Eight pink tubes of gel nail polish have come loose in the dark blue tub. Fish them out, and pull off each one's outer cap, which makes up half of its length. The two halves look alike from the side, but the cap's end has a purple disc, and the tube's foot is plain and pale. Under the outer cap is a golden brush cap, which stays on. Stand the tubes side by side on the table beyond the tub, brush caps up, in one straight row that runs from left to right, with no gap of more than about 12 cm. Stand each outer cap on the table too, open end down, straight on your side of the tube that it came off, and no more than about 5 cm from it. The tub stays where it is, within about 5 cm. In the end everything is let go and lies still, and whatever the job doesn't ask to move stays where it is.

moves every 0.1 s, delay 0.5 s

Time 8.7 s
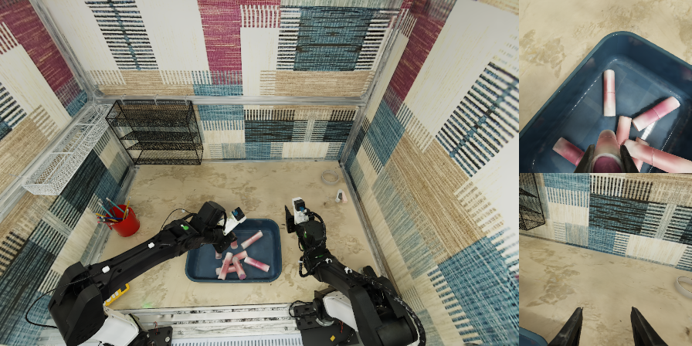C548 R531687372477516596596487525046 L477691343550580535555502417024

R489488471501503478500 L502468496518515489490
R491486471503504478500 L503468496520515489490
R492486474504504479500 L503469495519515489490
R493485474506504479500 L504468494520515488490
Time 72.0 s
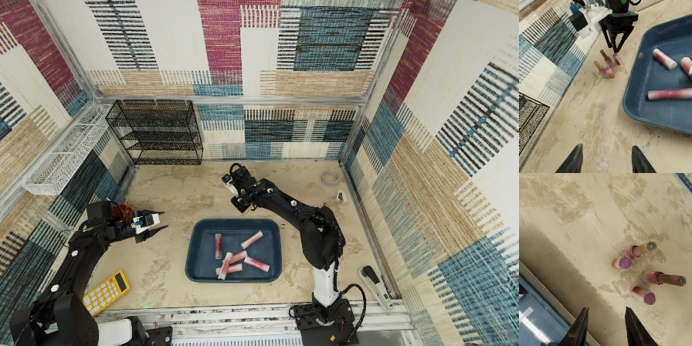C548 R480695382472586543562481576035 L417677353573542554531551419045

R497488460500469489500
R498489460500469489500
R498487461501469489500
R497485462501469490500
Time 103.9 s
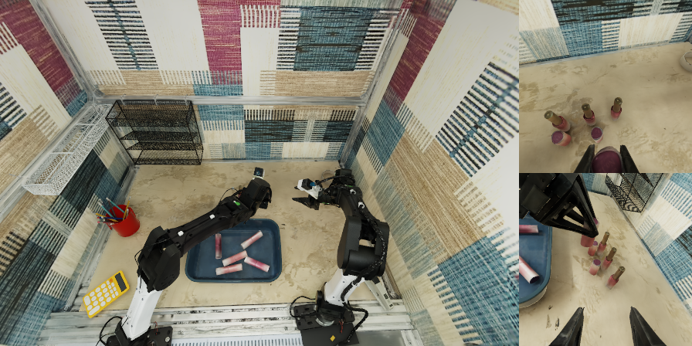C548 R537681382418540541528466590044 L505685391522556580597499474024

R506499490504503495500 L500544514
R503500492502502496500 L500542517
R501501494501502497500 L500539515
R501500495501502498500 L498537513
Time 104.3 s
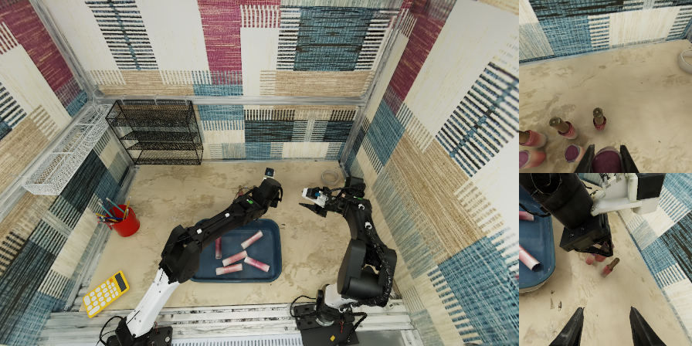C548 R542677375424541551530453583044 L512696396522558579596500473024

R501500495 L496530510
R501499496 L495527507
R501498497 L494523504
R501498499 L493523503
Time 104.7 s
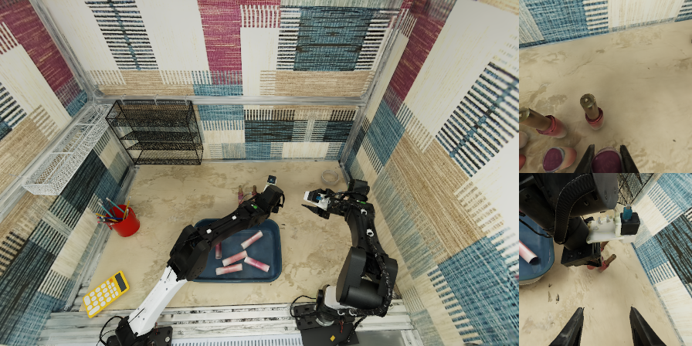C548 R543677374426542553530450581044 L514710398521560578596502473024

L492522502497499502514
L492521501497499502514
L492520501497499502512
L491519501497499502500
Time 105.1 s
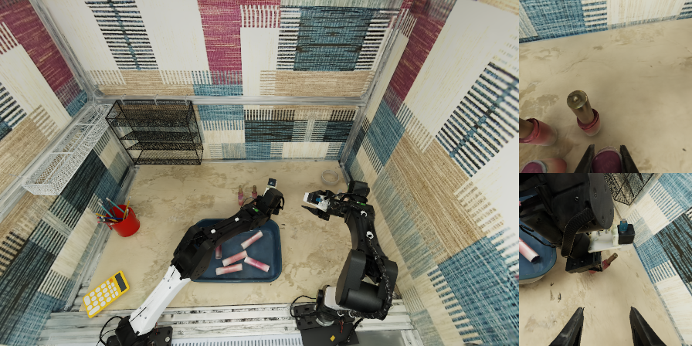C548 R543677373427543554530449581044 L515713400522557579596500473024

L492518501497499502500
L493515500497499502500
L496494497
L499474493499501501500
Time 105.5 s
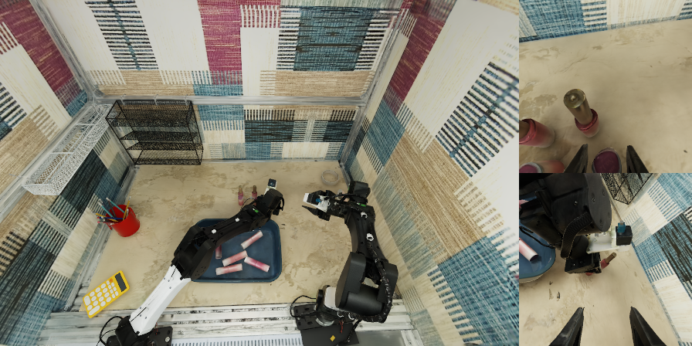C548 R544677373428543554530449580044 L515714400522557579596500473036

L499457488499503501500
L498441486499505501500
L498425485501506501500
L499428489503505499500
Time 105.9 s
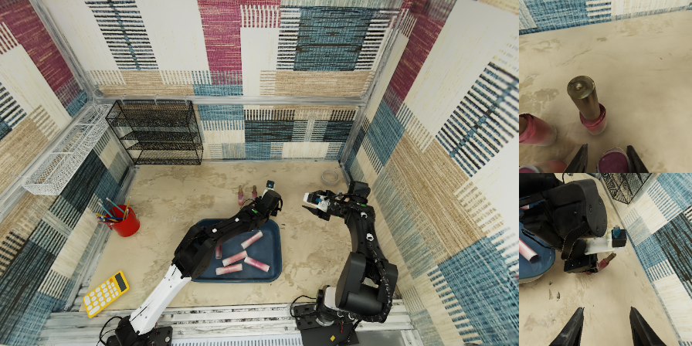C548 R544677373428543555530449580044 L513719401520559578597501474036

L500441491503504499500
L499451481500509502505
L496455470498515506505
L496455470498515506500
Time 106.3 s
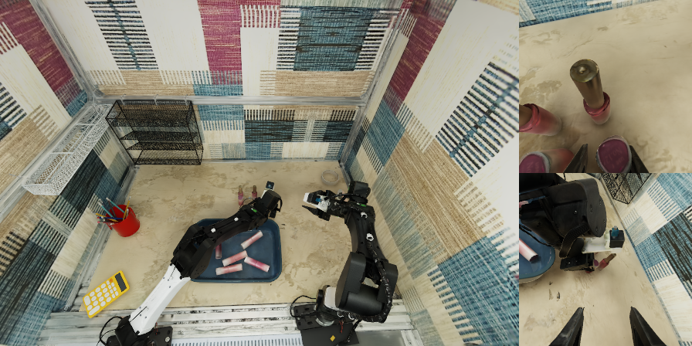C548 R544677373428543555530449580044 L511716398519564575596504471036

L497450468499518506500
L499453465499521506500
L496467458497524510500
L496474455496526511500
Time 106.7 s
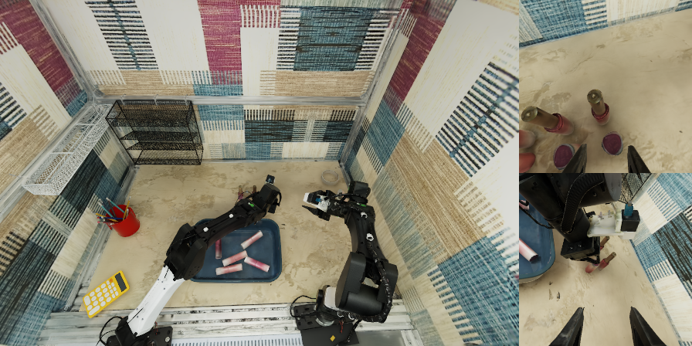C548 R544677373428543555530449580044 L510707395522566572594506465040

L497478455496527511500
L497480454495527511500
L497480453495527510500
L497480452496528510500
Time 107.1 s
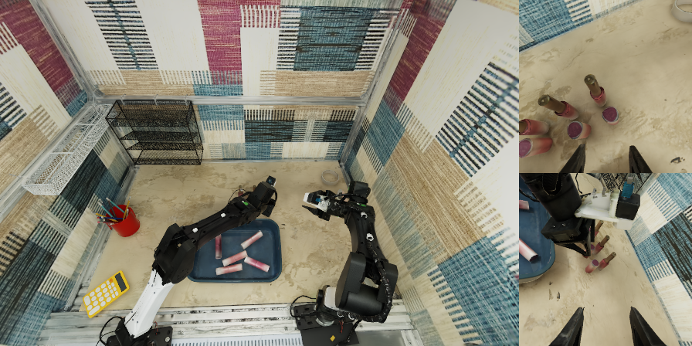C548 R544677373428543555530449580044 L507700386529571565585512449040

L496481451496528510500
L496482451495528510500
L496483452495528511500
L494484451495528511500
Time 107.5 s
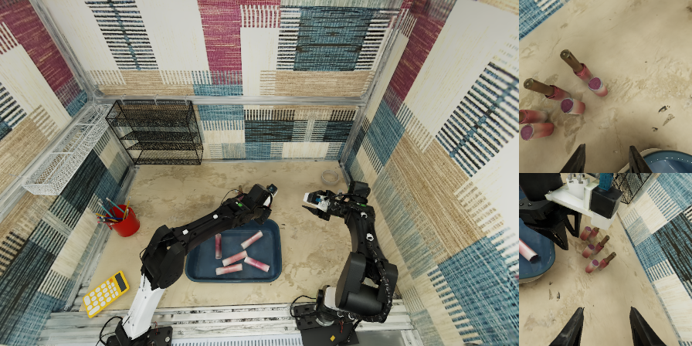C548 R544677373428543555530449580044 L504701376533579552569517430040

L492485450494528511500
L491485449494528511500
L491485450494528511500
L490486450494528511500
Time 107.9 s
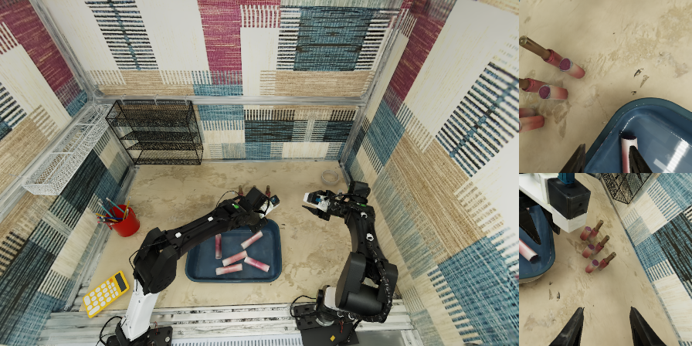C548 R544677373428543555530449580044 L502702365534586538548519414040

L490487450494528511500
L489487451494528511500
L489488453493528511500
L489489456493527510500
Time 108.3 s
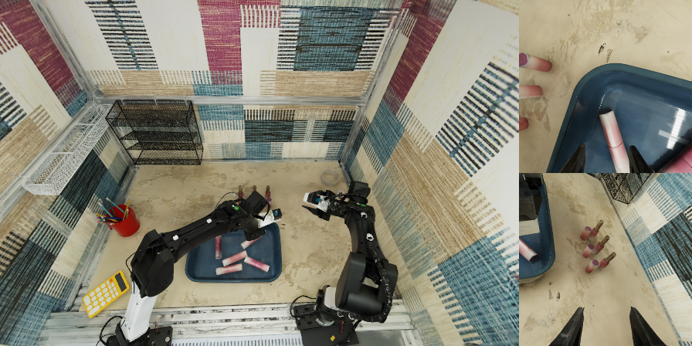C548 R544677373428543555530449580044 L500704354531592524523517404040

L492487467495520507500
L494490473495518506500
L496494477496517505500
L498497479495516505500
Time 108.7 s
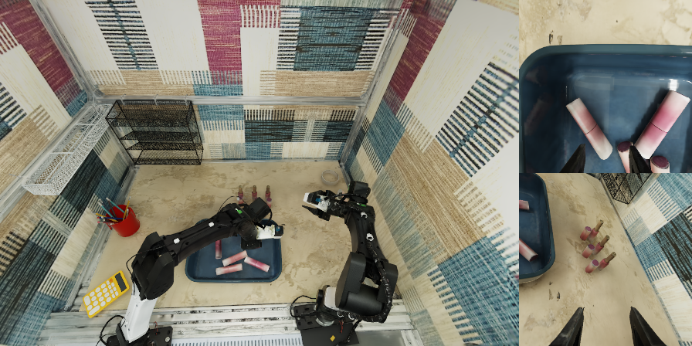C548 R544677373428543555530449580044 L497707342523597511496512401040

L499500480495514505500
L499502483495511505500
L499501486496509504500
L500499488496508503500
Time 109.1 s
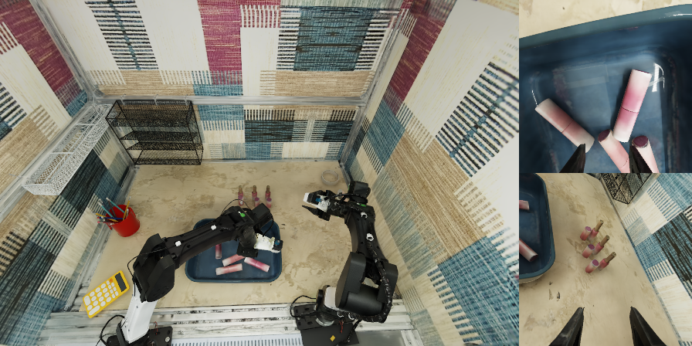C548 R544677373428543555530449580044 L495707336516599503477507403040

L500499490497508503500
L501500490497508503500
L500499490497507502500
L500496490497505502500
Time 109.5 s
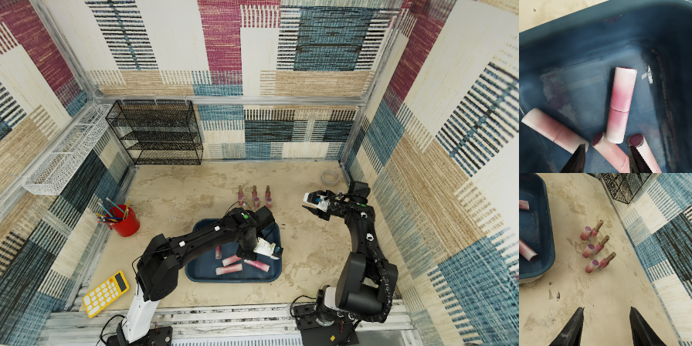C548 R544677373428543555530449580044 L494710334512599499467503406040

L500492490497504501500
L500491490497503501500
L500491490498503501500
L500492490498502501500
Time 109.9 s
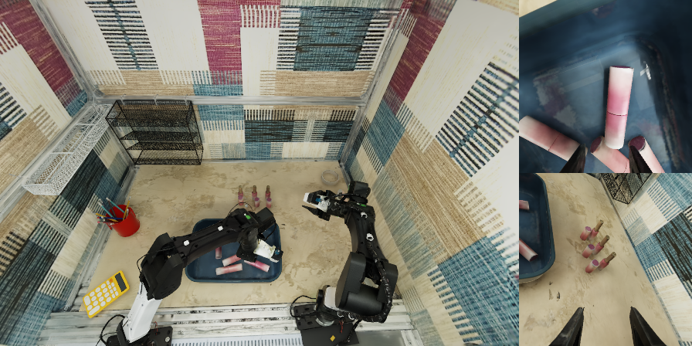C548 R544677373428543555530449580044 L494713334510600498462501407040

L500493491
L500494493
L500495497
L500496499
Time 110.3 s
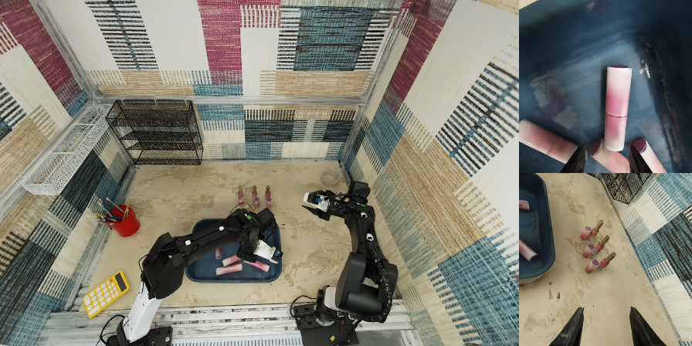C548 R544677373428543555530449580044 L494713333509600497461501408040

L501497500
L501497501
L501497501
L501497501
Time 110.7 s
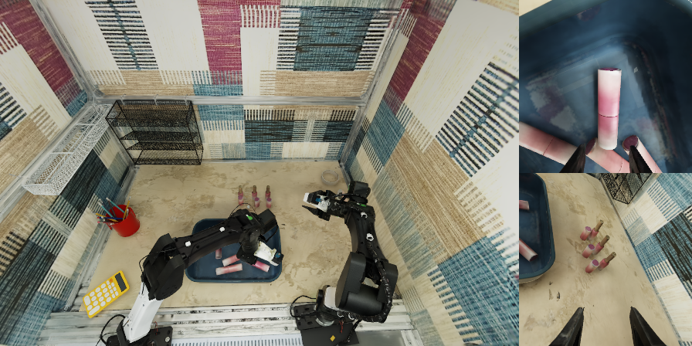C548 R544677373428543555530449580044 L494712331508600495459499409040

L501497501
L501498501
L501498501
L501498501
L501498501
L501498501
L501498501
L501498501
L501505500
L502513500
L502520500
L499526498499500500500
L498526497
L498524498
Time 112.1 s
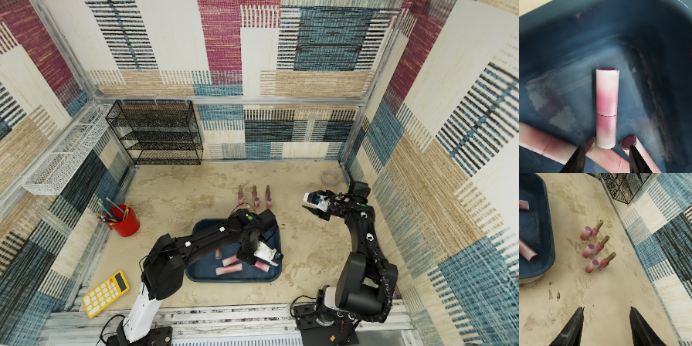C548 R544677373428543555530449580044 L494712331508600495459499409040

L499522498
L498521498
L496522497498500502500
L496523497497500503500
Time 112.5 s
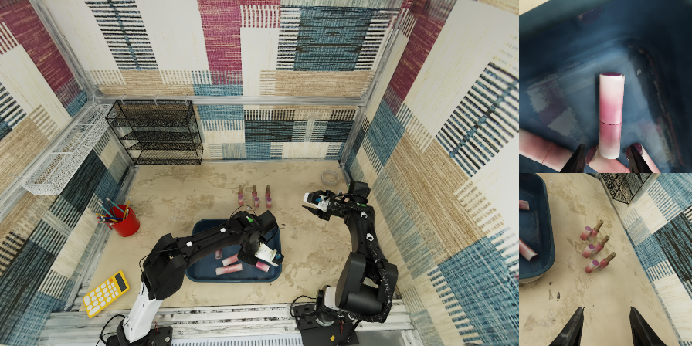C548 R544677373428543555530449580044 L495716331510599496459500409040

L495524496497500503500
L495524496497499503500
L493524495497499504500
L494522495497500504500
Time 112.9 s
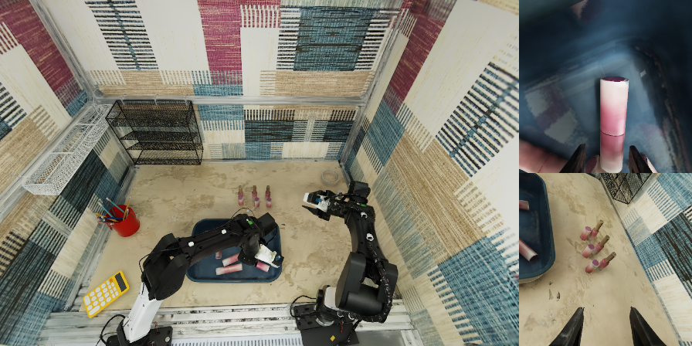C548 R544677373428543555530449580044 L496718332511599497459502409040

L493521495496500504500
L493520495496500504500
L493520495496500504500
L492520495496499504500
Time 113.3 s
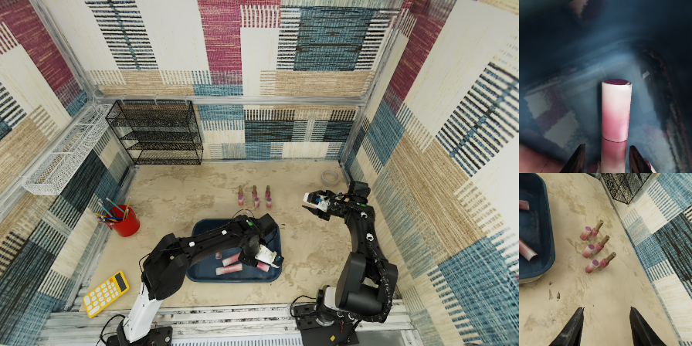C548 R544677373428543555530449580044 L496720332512599498459503409040

L493519496497499504500
L494514497497500503500
L497506500
hold
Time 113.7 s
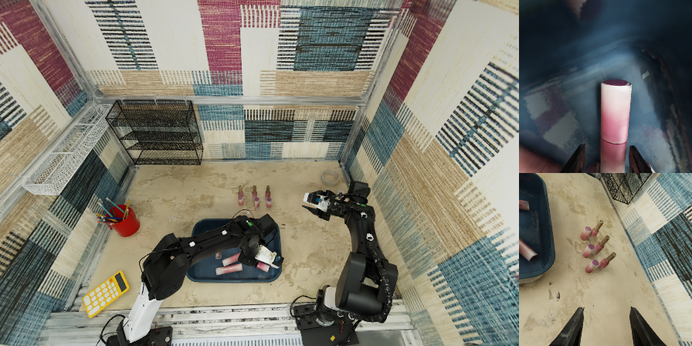C548 R544677373428543555530449580044 L496720332513599498459503409040

L500498501
L500498501
hold
L500498501
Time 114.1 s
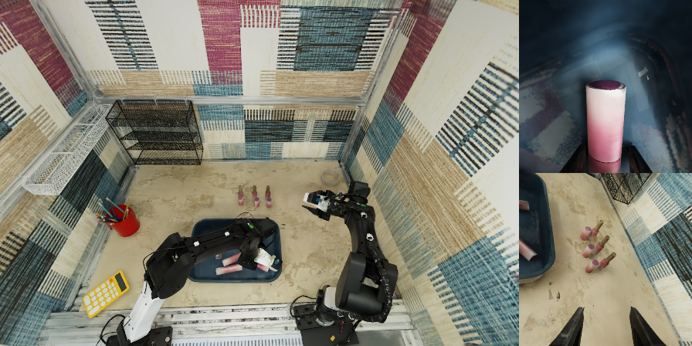C548 R544677373428543555530449580044 L495725330509599494459499409040

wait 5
L500498501501500500460
L501498501501499500460
L500499500500499500477
L500499500500500500477
L500499500500500500477
L500485500503499499490
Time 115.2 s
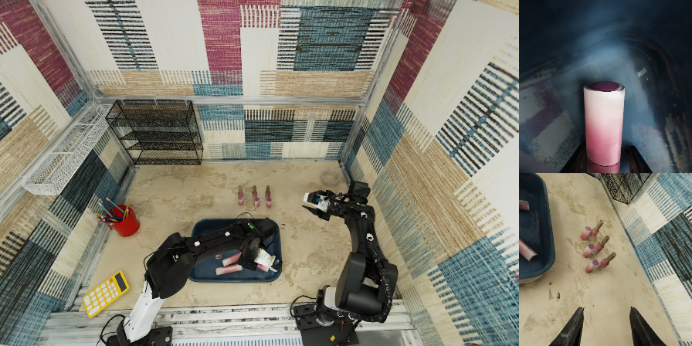C548 R544677373428543555530449580044 L495725330509599494459499409024

L500471500505498498490
L498457500509496496490
L497444501513495493490
L497440499515494492490
L493445495518493491490
L489453494521492490490
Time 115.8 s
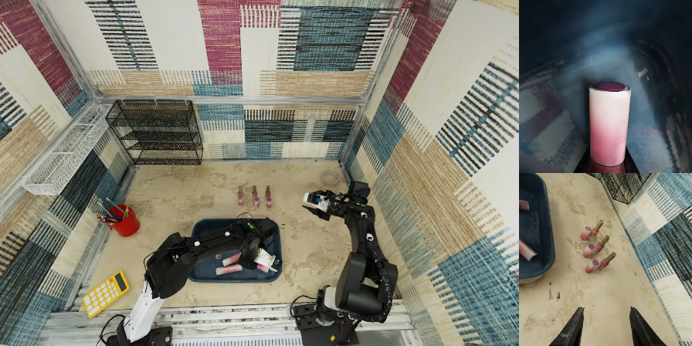C548 R544677373428543555530449580044 L495725330509599494459499409024

L484462493523490489490
L486463497526489486490
R490497490501495501500 L489464500528489484490
R479494481503491502500 L490465502529489483490
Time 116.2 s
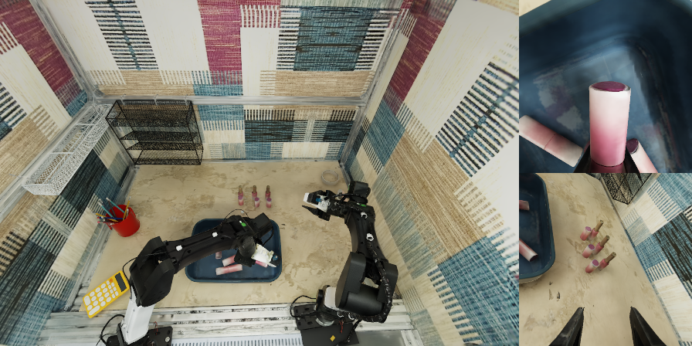C548 R544677373428543555530449580044 L493708330516598507464512408024

R470491472505487504500 L494468505526489484490
R464487466506485504500 L496470507524489485490
R462485465507484505500 L498471508522490485490
R472488474505487504500 L500476508518492488490
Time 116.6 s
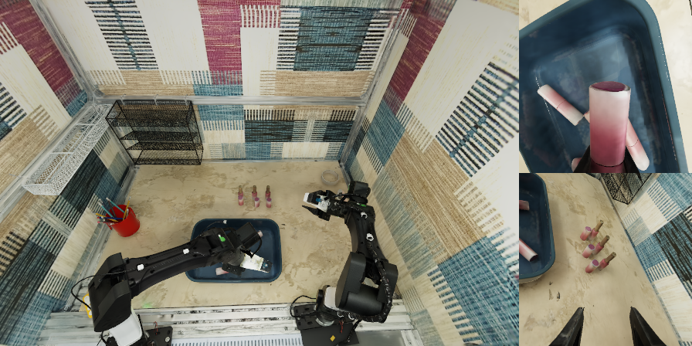C548 R543677372428543554530449580044 L484700324522594527472532410024

R473490474505487504500 L498475506517492487490
R471490472505487504500 L498473505518492487490
R465489466506485505500 L494473502519491486490
R473489473505488504500 L497474504517492488490
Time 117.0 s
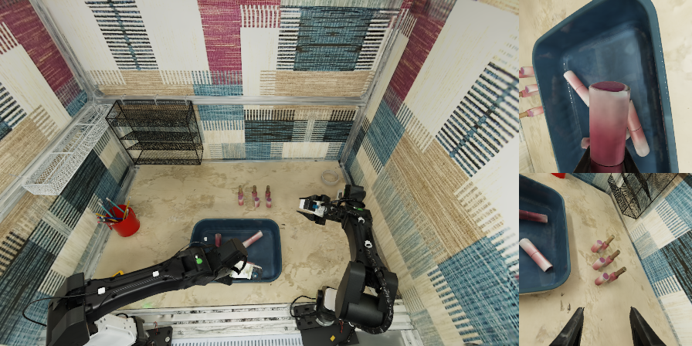C548 R534675364420538546521446581044 L480694322529584545481552416024

R475488476505489504500 L496473505517492487490
R473488476505488505500 L495473505518491486490
R467488470505486505500 L492473501519491486490
R476488477505490504500 L495474503516492487490
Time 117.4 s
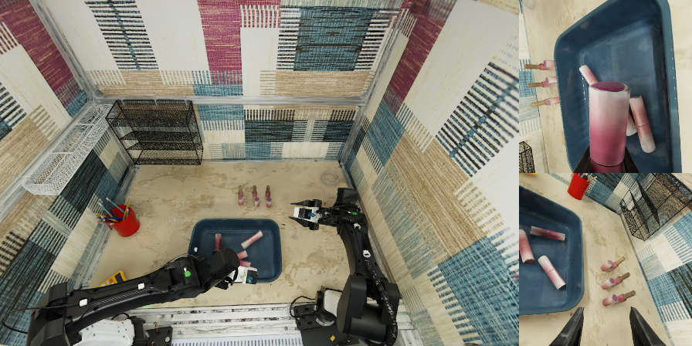C548 R525673356413533536512443581044 L477691320532576557488563423024

R476487479505490505500 L495471504516491486490
R474487477505489505500 L493471504517491485490
R468487471505486505500 L490471500519491485490
R476487479504490504500 L493473502516492486490
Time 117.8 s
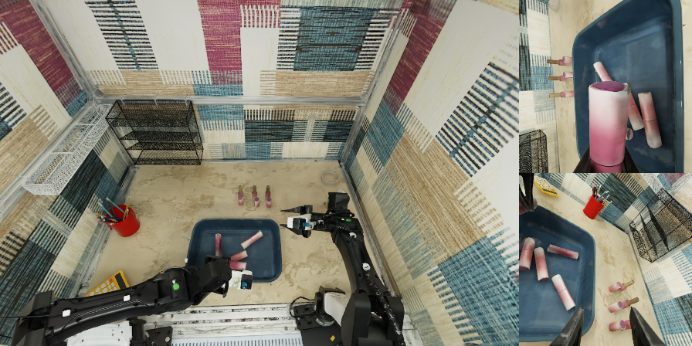C548 R516670347407528525503440580044 L473688319534566567494572431024

R477486481505491505500 L493471502516491485490
R474487479505490505500 L491470502517490485490
R469487473506488506500 L487470499519490484490
R478487483506493504500 L490472501515491486490
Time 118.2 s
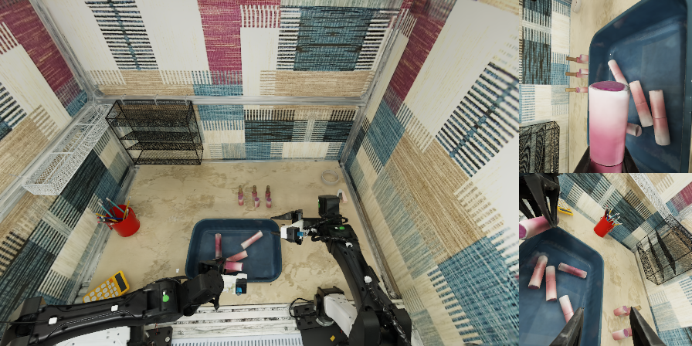C548 R507668339404523513495436577044 L470685317536555575501580440024

R479487485506493505500 L488470501516490485490
R476487483507492505500 L487468499518490485490
R472489478507490505500 L485470497519490485490
R475491480507490505500 L485470498517490485490
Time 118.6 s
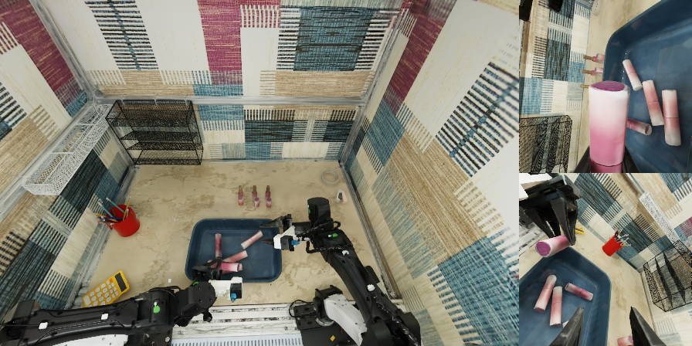C548 R498665330402518498486433573044 L468681316537543583509587451024

R479493487507493505500 L486470500515490485490
R483495490506494505500 L487472499513491485490
R485496492505496504500 L488475499511492486490
R488495494505497504500 L489477499509493487490
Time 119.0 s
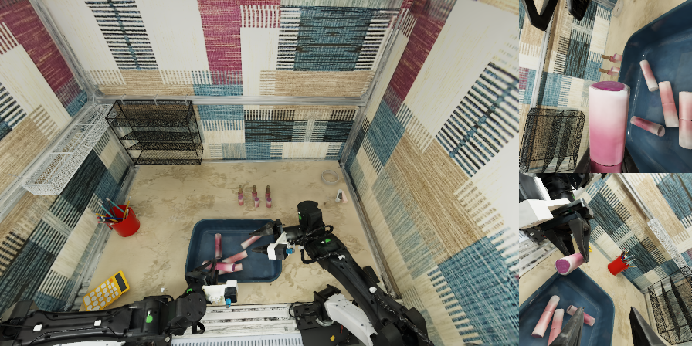C548 R491663321402514485479429567044 L465678314536529589517592464024

R490495495504498503500 L491480500506494489490
R491497496504498503500 L493483500504495490490
R491498496503498503500 L495486500503496491490
R492499496503497503500 L495489500502497492490
